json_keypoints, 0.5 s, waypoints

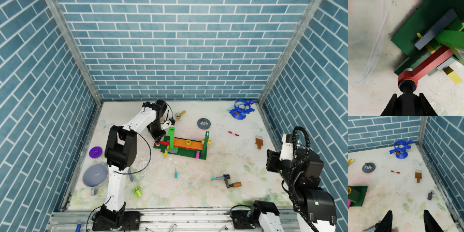R 188 -342 292, 84 -17 -52, -20 -98 1, 42. L 393 145 82, 1 -2 -100, -83 -56 0, 31. Camera -126 62 903, 64 -1 -77, -1 -100 1
{"right": {"points": [88.0, -321.3, 354.1, 194.4, -311.8, 291.3, 182.1, -372.3, 291.8]}, "left": {"points": [392.0, 146.9, 201.5, 372.2, 130.3, 81.6, 414.2, 159.0, 81.5]}}

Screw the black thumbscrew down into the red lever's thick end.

{"right": {"points": [88.1, -321.2, 354.2, 194.6, -311.4, 291.5, 182.2, -372.6, 291.9]}, "left": {"points": [391.8, 146.8, 198.6, 373.0, 131.9, 78.7, 410.9, 158.3, 78.4]}}
